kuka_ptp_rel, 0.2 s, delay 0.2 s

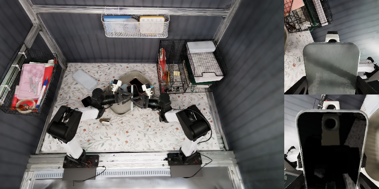R joints 26 102 37 69 -55 74, 302 -4 192, 15 99 4, 32 -1 -95, 74. L joints -23 103 43 61 59 -72, 329 12 201, 15 -99 3, -32 -2 95, 74. Camera -117 -31 992, 50 -3 -87, -3 -100 2

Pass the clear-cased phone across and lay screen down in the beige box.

R: PTP_REL {A1 -1.08, A2 -0.54, A3 -0.80, A4 0.29, A5 -1.04, A6 0.13}
R: GRIP(88.2)
L: PTP_REL {A1 1.86, A2 -2.69, A3 -0.93, A4 -5.67, A5 0.97, A6 2.62}
L: GRIP(33.8)
